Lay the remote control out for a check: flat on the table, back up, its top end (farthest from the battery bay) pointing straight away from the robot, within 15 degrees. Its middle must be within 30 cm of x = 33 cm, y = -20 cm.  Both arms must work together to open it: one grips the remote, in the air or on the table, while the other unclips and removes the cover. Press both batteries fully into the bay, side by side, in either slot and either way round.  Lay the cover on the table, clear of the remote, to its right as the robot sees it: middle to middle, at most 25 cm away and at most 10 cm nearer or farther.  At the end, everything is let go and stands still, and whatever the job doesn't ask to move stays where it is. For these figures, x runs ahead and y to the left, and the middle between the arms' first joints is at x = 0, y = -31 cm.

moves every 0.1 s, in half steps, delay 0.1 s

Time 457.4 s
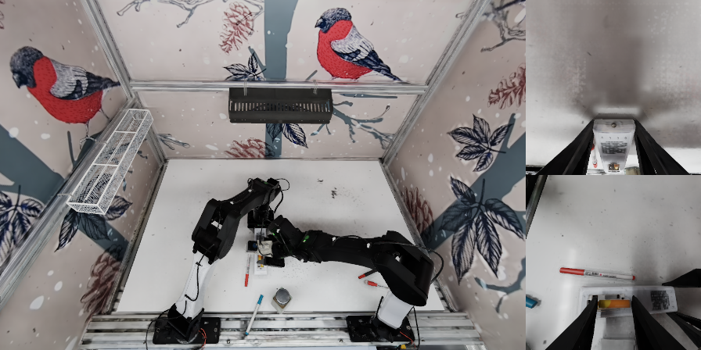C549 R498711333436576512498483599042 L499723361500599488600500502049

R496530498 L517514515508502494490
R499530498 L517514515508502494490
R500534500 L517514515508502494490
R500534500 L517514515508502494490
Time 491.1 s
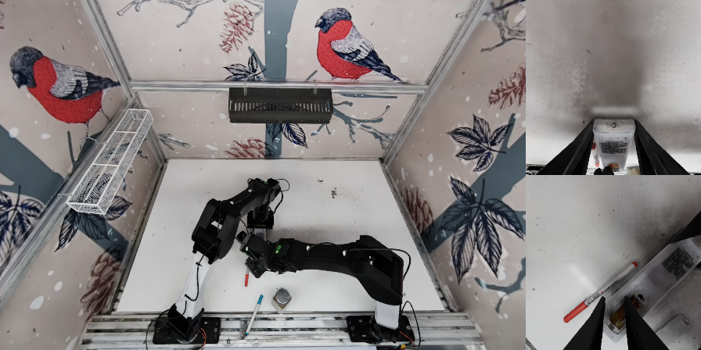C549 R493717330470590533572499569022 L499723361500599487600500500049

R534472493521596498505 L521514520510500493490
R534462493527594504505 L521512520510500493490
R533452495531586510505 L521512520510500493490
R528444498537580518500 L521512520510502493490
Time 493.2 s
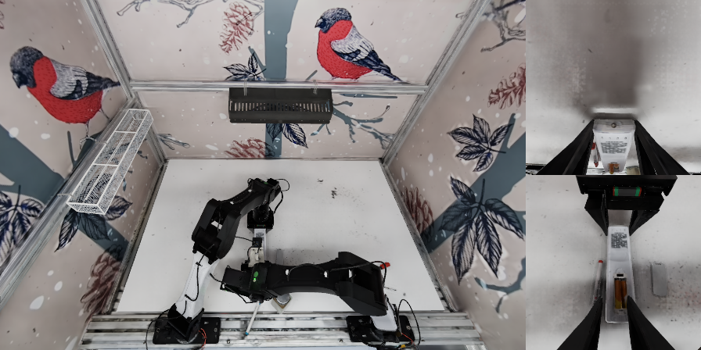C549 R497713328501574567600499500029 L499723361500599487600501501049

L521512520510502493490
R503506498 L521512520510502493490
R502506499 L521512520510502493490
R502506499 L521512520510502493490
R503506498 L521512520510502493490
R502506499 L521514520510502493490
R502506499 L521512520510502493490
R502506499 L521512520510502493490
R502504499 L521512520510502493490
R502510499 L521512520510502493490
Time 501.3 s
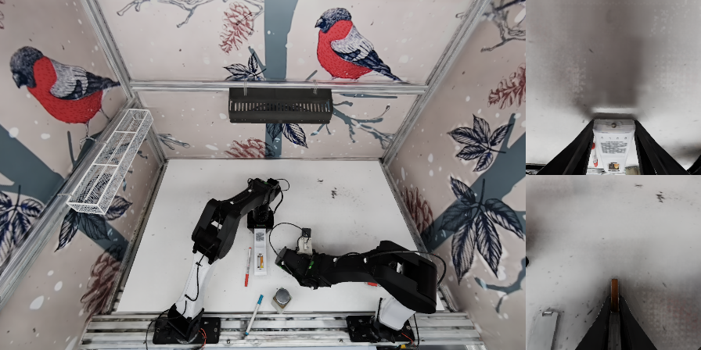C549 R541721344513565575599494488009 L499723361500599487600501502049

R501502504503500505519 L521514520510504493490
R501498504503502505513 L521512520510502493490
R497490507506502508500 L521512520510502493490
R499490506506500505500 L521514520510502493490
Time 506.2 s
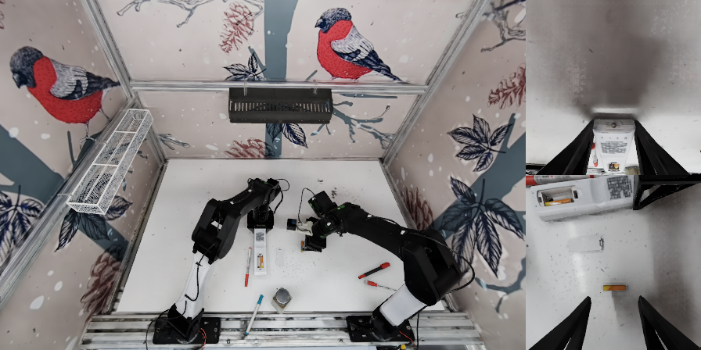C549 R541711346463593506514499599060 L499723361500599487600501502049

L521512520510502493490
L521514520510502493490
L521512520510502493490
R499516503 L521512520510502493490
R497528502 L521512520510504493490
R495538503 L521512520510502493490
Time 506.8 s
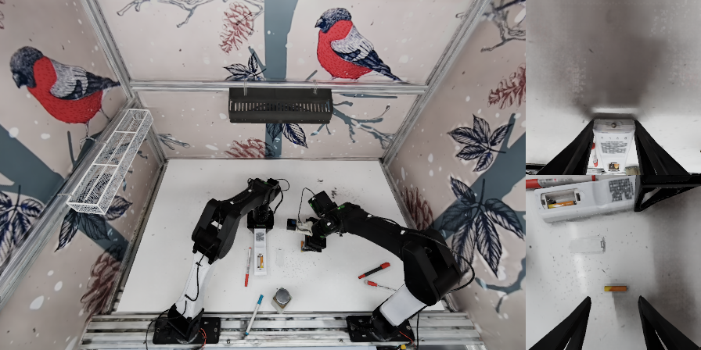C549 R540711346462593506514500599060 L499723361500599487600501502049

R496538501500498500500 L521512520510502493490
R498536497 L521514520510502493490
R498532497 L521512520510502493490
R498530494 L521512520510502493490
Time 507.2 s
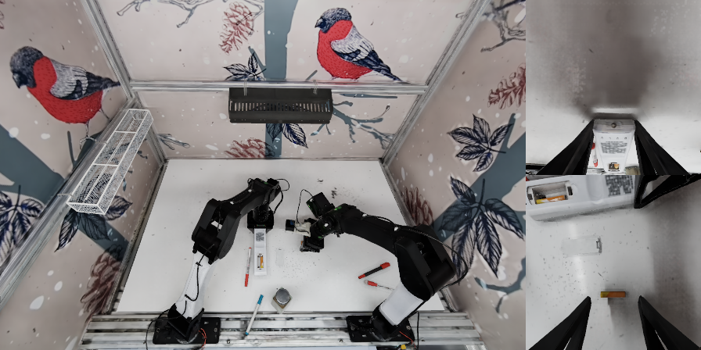C549 R540715348462593506514500599060 L499723361500599487600501502049

R498532494 L521514520510502493490
R497532492 L521514520510502493490
R497532492 L521512520510502493490
R499526491 L521512520510502493490
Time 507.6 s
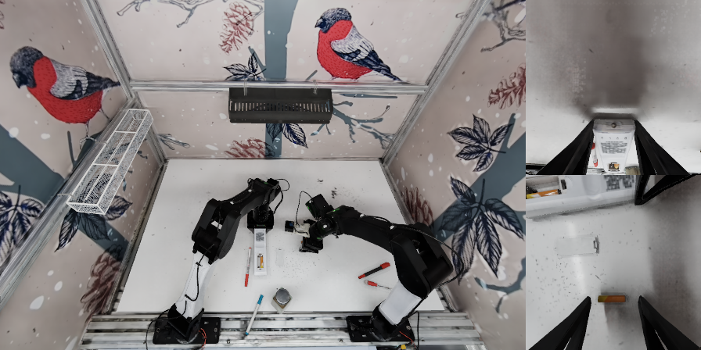C549 R539718348462592506514499599060 L499723361500599487600501502049

R502520492 L521514520510502493490
R502514492 L521512520510502493490
R502514492 L521512520510502493490
R502514489 L521514520510502493490
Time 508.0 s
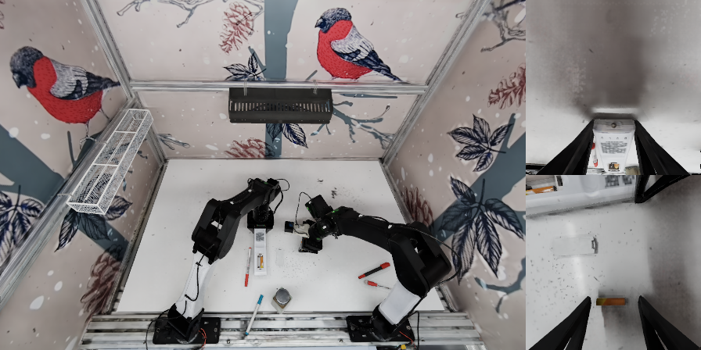C549 R539719348462592506514499599060 L499723361500599487600501502049

R502514489 L521512520510502493490
R502512492 L521514520510502493490
R499506496 L521512520510504493490
L521512520510502493490
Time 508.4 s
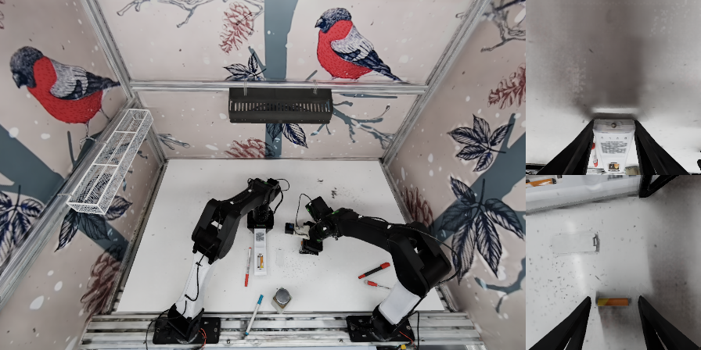C549 R540721347462592506514500599060 L499723361500599487600501502049

L521512520510502493490
L521512520510502493490
L521512520510502493490
L521512520510502493490
R498502497 L521514520510502493490
R498502497 L521512520510504493490
L521512520510502493490
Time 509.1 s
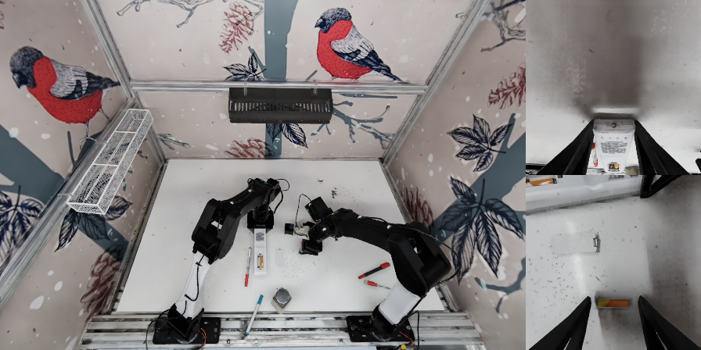C549 R539721347462592506513499599060 L499723361500599487600501502049

L521512520510502493490
L521514520510504493490
L521512520510502493490
L521512520510502493490
L521512520510502493490
L521514520510502493490
L521514520510502493490
L521512520510502493490
L521512520510504493490
L521512520510502493490
L521512520510502493490
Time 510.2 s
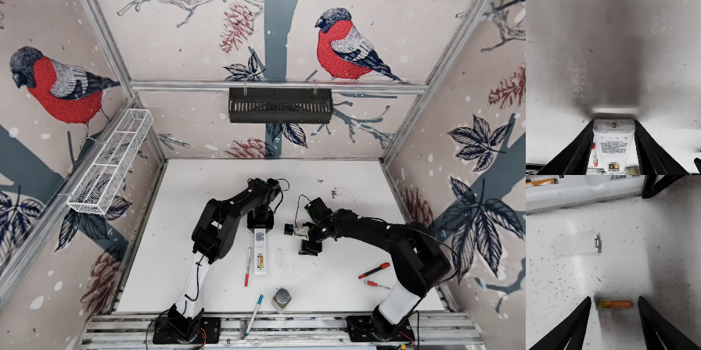C549 R539721347462592505513500599060 L499723361500599487600501502049

L521514520510502493490
R500500500500498500476 L521512520510502493490
R500500500500498500476 L521514520510502493490
R500500500500498500486 L521512520510502493490
R500498500500498500494 L521512520510502493490
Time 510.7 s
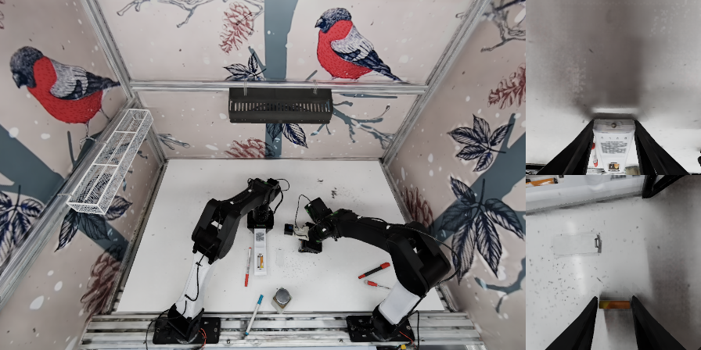C549 R539721347462592505513500599042 L499723361500599487600501502049

R500498500500500500494 L521514520510502493490
R500498500500500500494 L521512520510502493490
R500498500500500500504 L521512520510502493490
L521512520510502493490
L521514520510502493490
L521514520510502493490
L521512520510502493490
L521512520510502493490
L521512520510502493490
L521512520510502493490
L521512520510502493490
L521514520510502493490
L521512520510502493490
L521512520510502493490
L521514520510502493490
R501478502 L521512520510502493490
R499456503 L521512520510502493490
R470432502507496503500 L521512520510502493490
R441414502514494510500 L521512520510502493490
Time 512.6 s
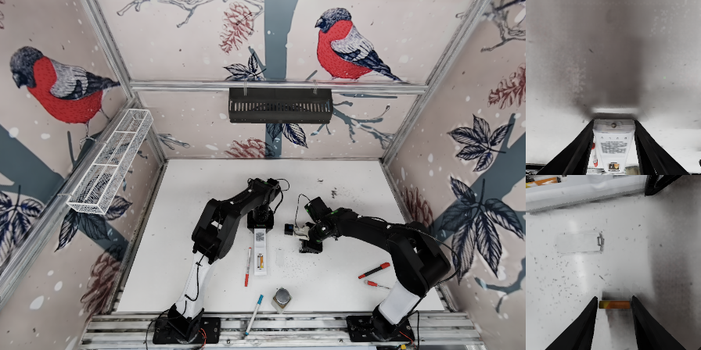C549 R539720346463593503513502599042 L499723361500599487600501502049

R397428488522488519500 L521512520510502493490
R372448479526490524500 L521514520510502493490
R358464469526490531500 L521512520510502493490
R350464469527492535500 L521512520510502493490
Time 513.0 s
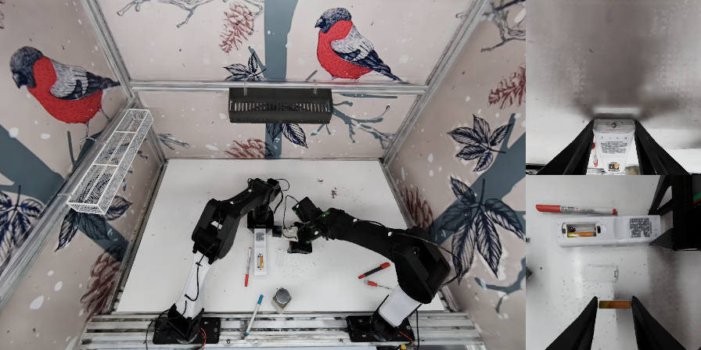C549 R523711341456590505503495600042 L499723361500599487600501502049

R359468468523496537500 L521512520510502493490
R371476465520498537500 L521512520510502493490
R412506481515504529500 L521512520510504493490
R447532500511508519500 L521512520510502493490
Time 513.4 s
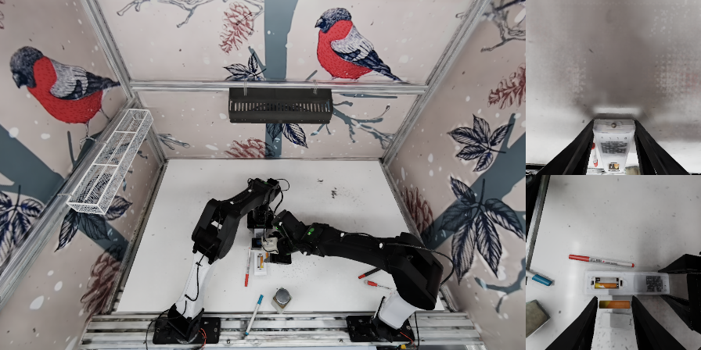C549 R502708331442581508495486599042 L499723361500599487600501502049

R472528519509510513500 L521512520510502493490
R482510527510510510500 L521514520510502493490
R484492526510508510500 L521512520510502493490
R487488523510508510500 L521512520510502493490
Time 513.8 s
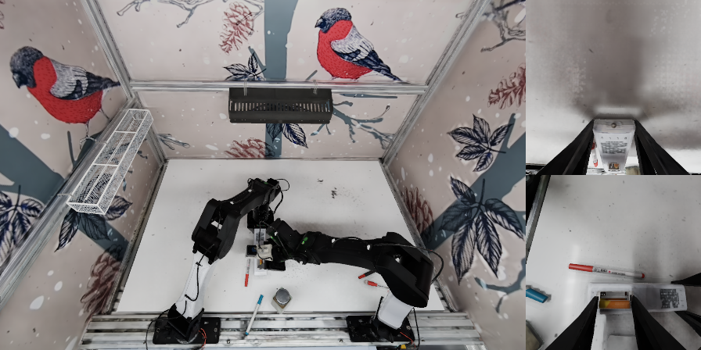C549 R499713329440579509496486599042 L499723361500599487600501502049

R490490521508508509500 L521512520510502493490
R492492520507508507500 L521512520510502493490
R494494516506506505500 L521512520510502493490
R495496511503504505500 L521512520510502493490
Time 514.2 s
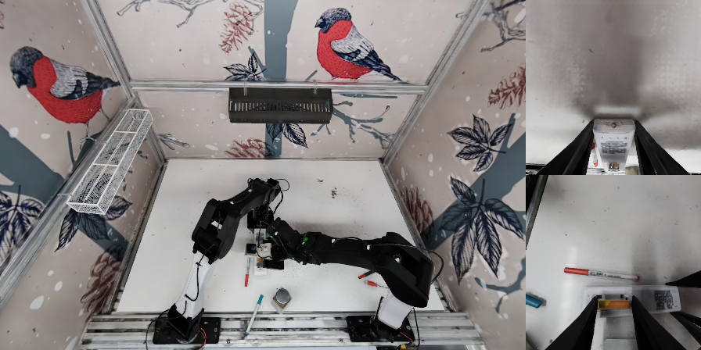C549 R497712331438578512498483599042 L499723361500599487600501502049

R497498507 L521514520510502493490
L521512520510502493490
L521512520510502493490
L521512520510502493490
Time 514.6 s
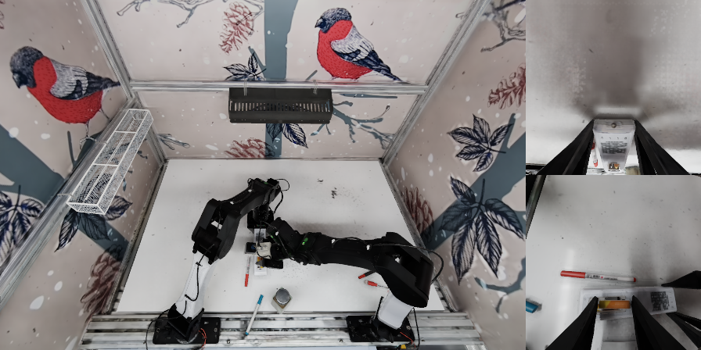C549 R497711332437576514499482598042 L499723361500599487600501502049

L521512520510502493490
L521512520510502493490
L521512520510502493490
L521512520510502493490
L521512520510502493490
R501508497 L521512520510502493490
R498514497499496498500 L521512520510502493490
R498516497 L521512520510502493490
R496518498 L521512520510502493490
R496516498 L521514520510502493490
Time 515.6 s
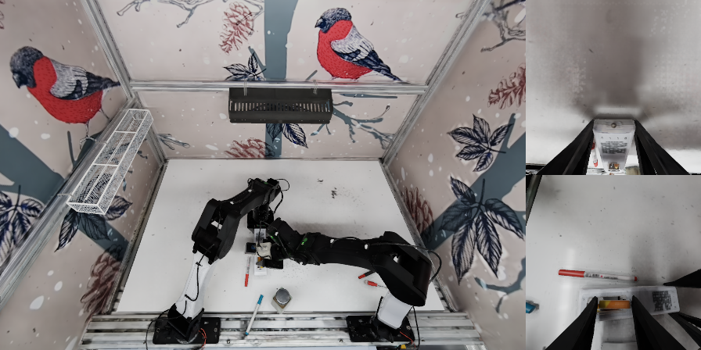C549 R497713332438577513500483598042 L499723361500599487600501502049

R496510498 L521512520510502493490
R496512498 L521512520510502493490
R496512498 L521512520510502493490
R496510498 L521512520510502493490
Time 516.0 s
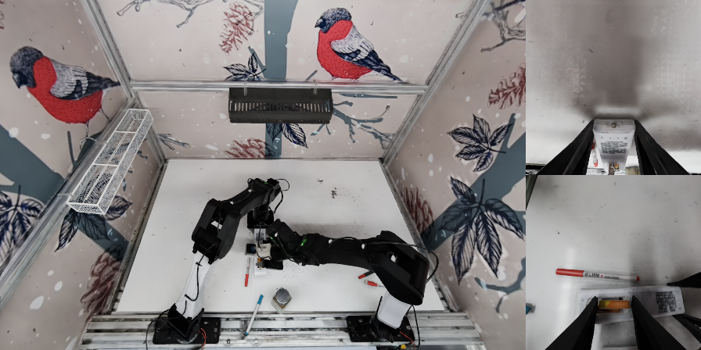C549 R497715332438577513500483598042 L499723361500599487600501502049

R496508498 L521512520510504493490
R494502499 L521512520510502493490
R496500498 L521512520510502493490
R496500498 L521514520510502493490
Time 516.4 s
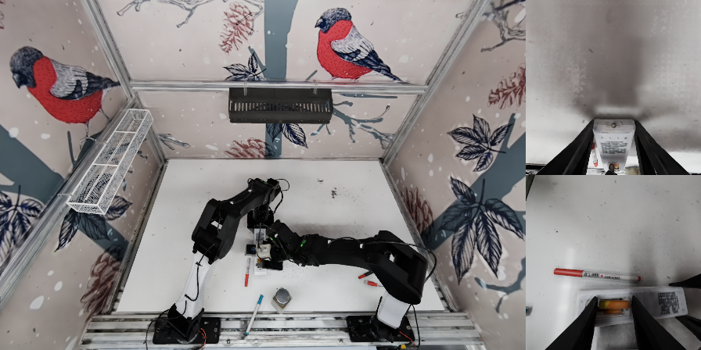C549 R497716332438577513500483598042 L499723361500599487600501502049

R496500498 L521512520510504493490
R498502497 L521512520510502493490
R498502497 L521512520510502493490
L521512520510502493490
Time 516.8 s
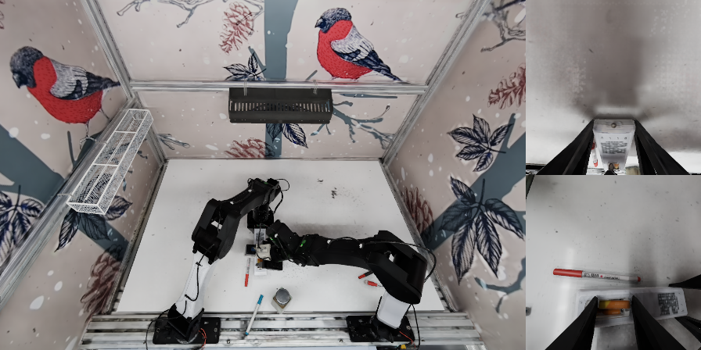C549 R497716332437577513499482598042 L499723361500599487600501502049

L521512520510502493490
L521512520510502493490
L521512520510502493490
L521512520510502493490
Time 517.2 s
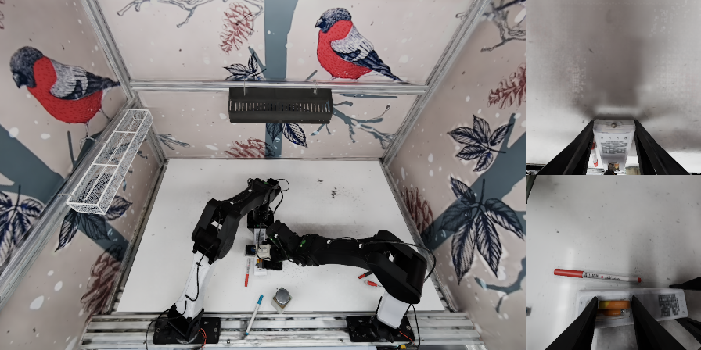C549 R497716332437577513498482598042 L499723361500599487600501502049

L521512520510502493490
R499500496 L521512520510504493490
R500500493 L521512520510502493490
R500500486 L521512520510502493490
R499500484 L521512520510502493490
R500500486 L521512520510502493490
R501500484 L521512520510502493490
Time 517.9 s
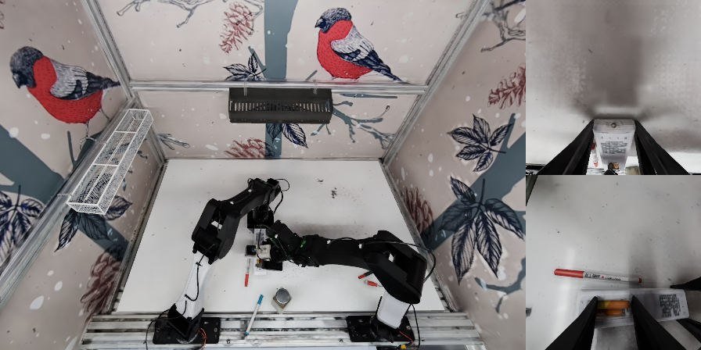C549 R497716332436576513498482598042 L499723361500599487600501502049

R503500486 L521512520510502493490
R504500488 L521512520510502493490
R504500488 L521512520510502493490
R504500488 L521512520510502493490
R504500488 L521512520510500493490
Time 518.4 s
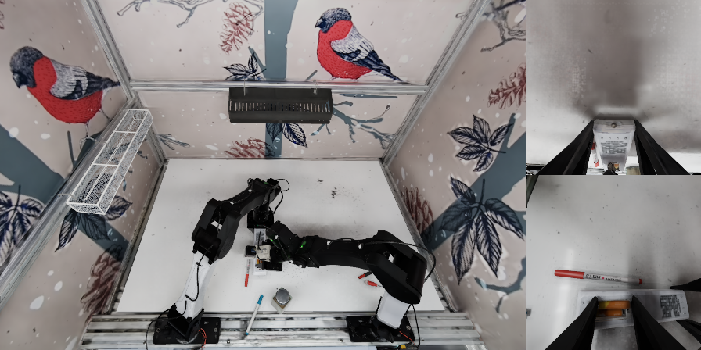C549 R496716331436576513498481598042 L499723361500599487600501501049

R504500488 L521512520510500493490
R503498491 L521512520510500493490
R504498495 L521512520510500493490
R505498497 L521512520510500493490
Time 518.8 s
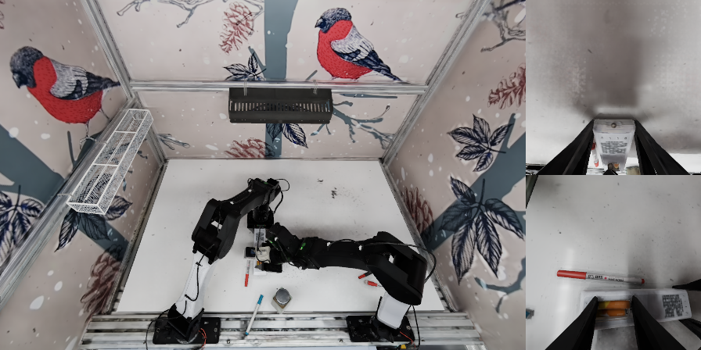C549 R496717330437576514499482598042 L499723361500599487600501501049

R505498497 L521512520510500493490
R503498498 L521512520510500493490
R503498498 L521512520510502493490
L521512520510502493490
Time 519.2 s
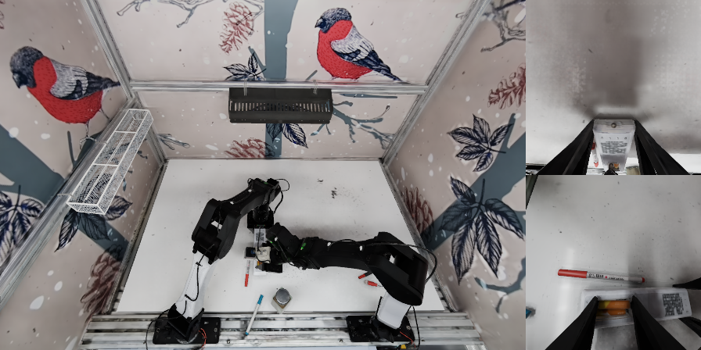C549 R497716330437577514499482598042 L499723361500599487600501502049

L521514520510502493490
L521512520510502493490
L521512520510502493490
R498500497 L521512520510502493490
R498500494 L521512520510502493490
R498500494 L521514520510502493490
R498500494 L521512520510502493490
R498500494 L521512520510502493490
R498500497 L521512520510502493490
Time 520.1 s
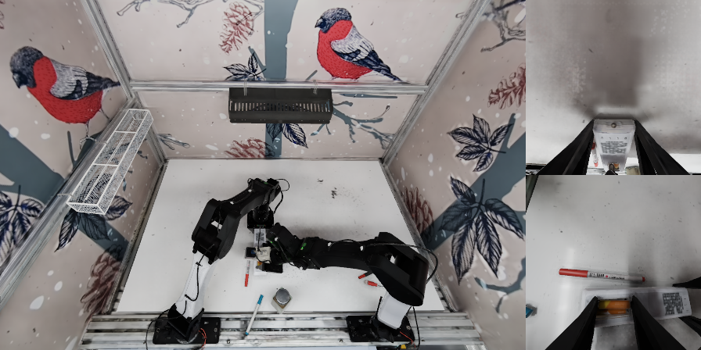C549 R497716330437577513499482598042 L499723361499599487600501502049

L521512520510502493490
L521514520510502493490
L521512520510502493490
L521512520510502493490
L521512520510502493490
L521514520510502493490
L521512520510502493490
L521512520510502493490
L521514520510502493490
R498502501 L521514520510502493490
R498504504 L521512520510502493490
R498506504 L521512520510502493490
R498508504 L521512520510502493490
R498508504493500500500 L521512520510502493490
R499510506487500502500 L521512520510502493490
R499510506479500502500 L521514520510502493490
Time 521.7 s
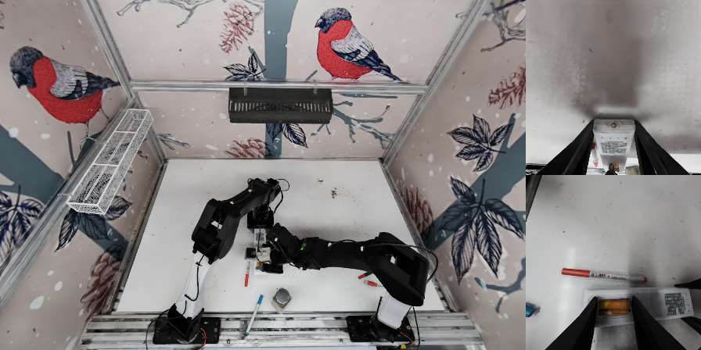C549 R497716329437577512499483599042 L499723361499599487600501502049

R497512507476500500500 L521512520510502493490
R496512505474500498500 L521512520510502493490
R497512507474500498500 L521512520510502493490
R497510507477500499500 L521512520510502493490
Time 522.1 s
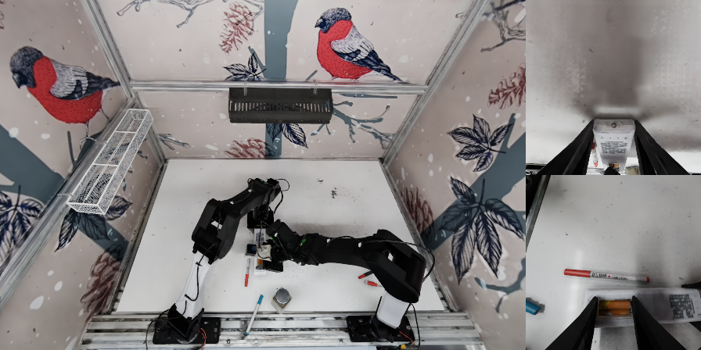C549 R497717329436577505499493600042 L499723361499599487600501502049

R497510507479500498500 L521512520510502493490
R498508508484502499500 L521514520510502493490
R498506508489502498500 L521512520510502493490
R498506508492500498500 L521512520510502493490
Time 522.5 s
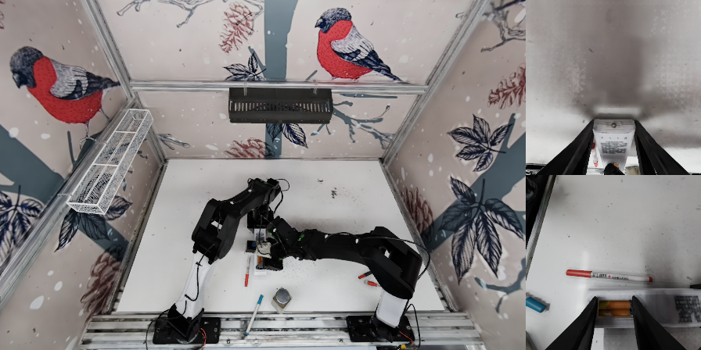C549 R497717330436577499499501600042 L499723361499599487600501502049

R498506508493500497500 L521512520510502493490
R498506508494500499500 L521512520510502493490
R498506508 L521512520510502493490
R497504507 L521512520510502493490
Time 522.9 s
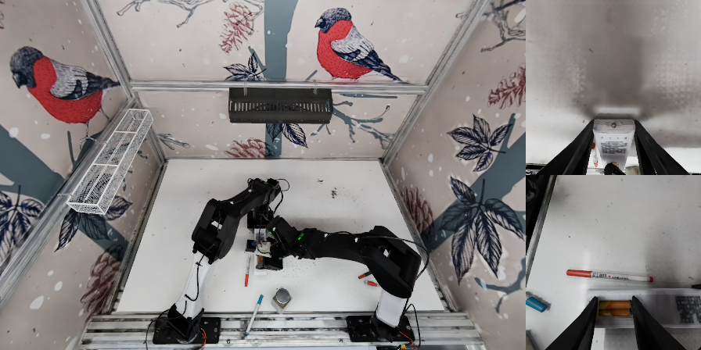C549 R497718330437577497499503600042 L499723361499599487600501502049

R497504507 L521514520510502493490
R497504507 L521512520510502493490
R497504507 L521512520510502493490
R498504504 L521512520510502493490
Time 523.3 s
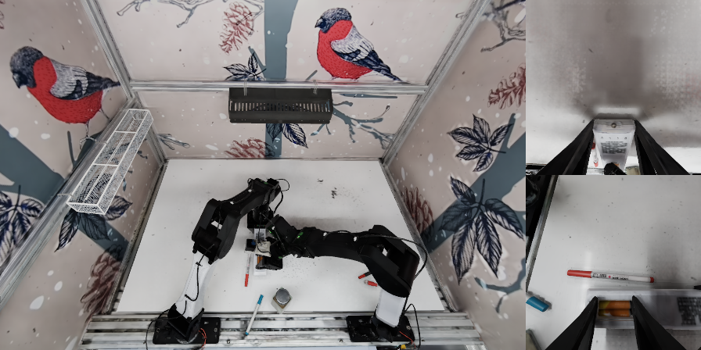C549 R497718330437578496499504600042 L499723361499599487600501502049

R498504504 L521512520510502493490
R498502504 L521512520510502493490
R499502506 L521512520510502493490
R499502506 L521512520510502493490
R499502506 L521512520510502493490
R501502504 L521512520510500493490
R499502503 L521512520510500493490
R499502503 L521512520510500493490
R499502503 L521512520510500493490
R501502504502502499514 L521514520510500493490
R501502504502502499510 L521512520510500493490
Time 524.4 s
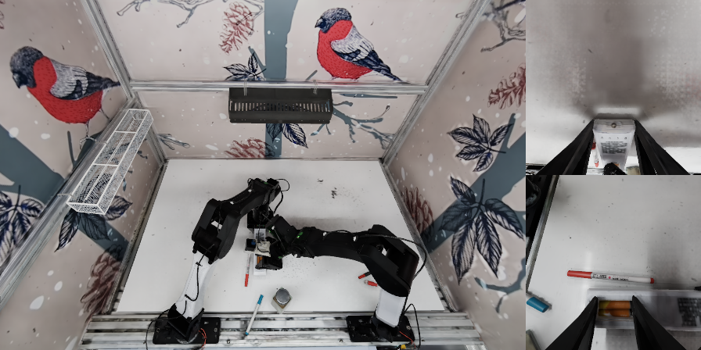C549 R496718329437577495498505600043 L499723361499599487600501501049

R500502507502502499506 L521512520510500493490
R501504509 L521512520510498493490
R501504509 L521512520510498493490
R500504507 L522512519510498493490
R501496504 L522514519510498493490
R501486502 L522512519510498493490
R509480506506502498500 L522512519510498493490
R518474512511504498500 L522512519510498493490
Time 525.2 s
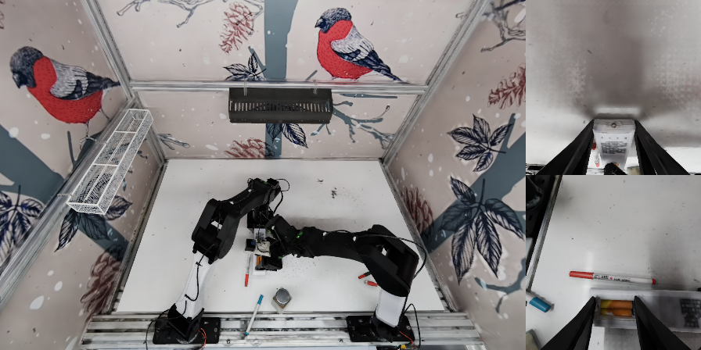C549 R496717329436577494498506600048 L499723361499599487600501500049

R516476513512504499500 L522512519510498493490
R515476511513504498500 L522512519510498493490
R515476511512504499500 L522512519510498493490
R515476511512504499500 L522512519510498493490
R515476511512504499500 L522514519510498493490
R514476510511504498500 L522512519510498493490
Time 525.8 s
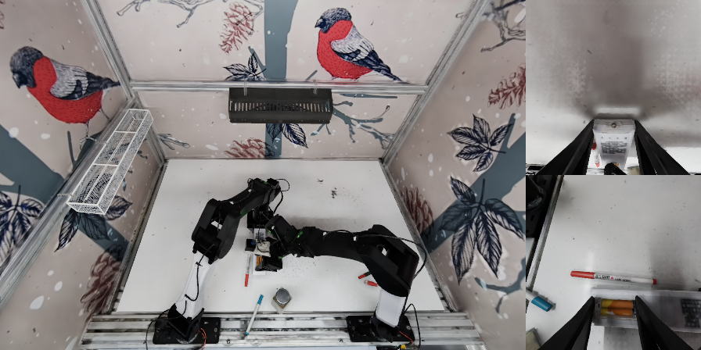C549 R496717329437577494497506600050 L499723361499599487600501500049

R513478508509504499500 L522512519510498493490
R507482503 L521512520510498493490
R506492498 L522512519510498493490
R504502495 L522512519510498493490
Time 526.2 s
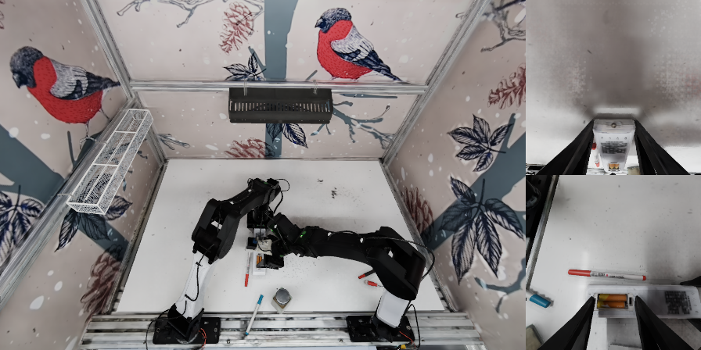C549 R498714331437577499499500600050 L499723361499599487600501500049

R504504495 L522512519510498493490
R499502496 L522512519510498493490
L522512519510498493490
L522512519510498493490
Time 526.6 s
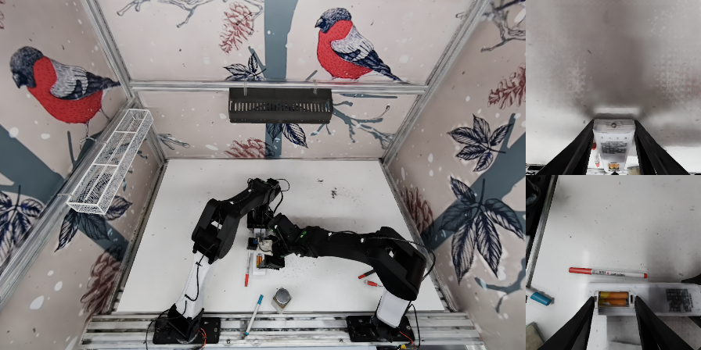C549 R498715330437578499499501600050 L499723361499599487600501500049

L522512519510498493490
L522512519510498493490
L522512519510498493490
L522512519510498493490
L521512520510498493490
L522512519510498493490
L522512519510498493490
R497498499500498500468 L522512519510498493490
R497498499500498500468 L522512519510498493490
R497498499500498500482 L522512519510498493490
L522514519510498493490
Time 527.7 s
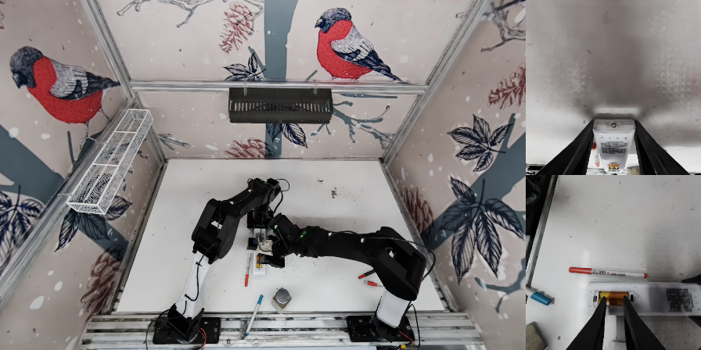C549 R499715330438578499499501600019 L499723361499599487600501500049

L522512519510498493490
R497498502 L522512519510498493490
R496504501 L522512519510498493490
R494514499 L522512519510498493490
